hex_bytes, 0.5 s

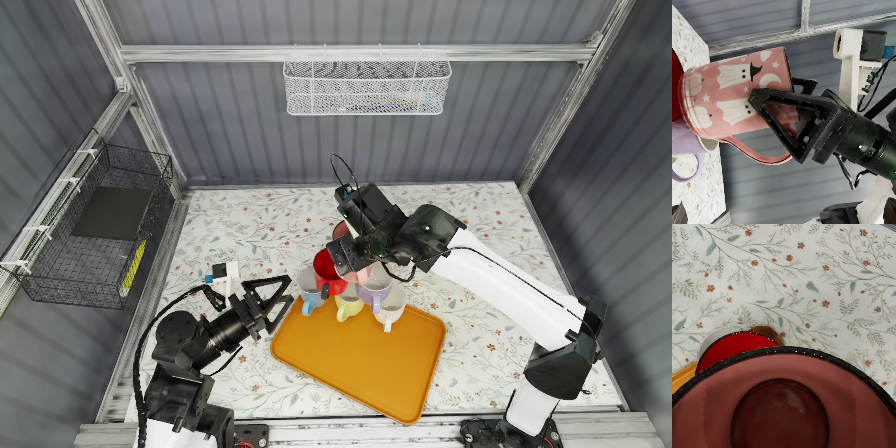R 33 593 426, -30 77 56, 86 -4 51, 87. L -97 583 312, 79 -3 61, 8 -99 -15, 97. Camera 882, -1 78 63, 100 1 0

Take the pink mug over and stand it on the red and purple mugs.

7D380781E7FF7E87FB874800800800800800800000
